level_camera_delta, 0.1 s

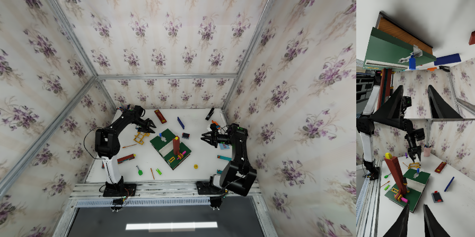R 161 629 379, -89 34 32, 36 6 93, 22. L -189 740 512, 70 71 -2, 8 -5 100, 41. Camera 883, 0 76 65, 100 0 0

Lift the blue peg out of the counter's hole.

R501501500501500498499 L504516495494498501499
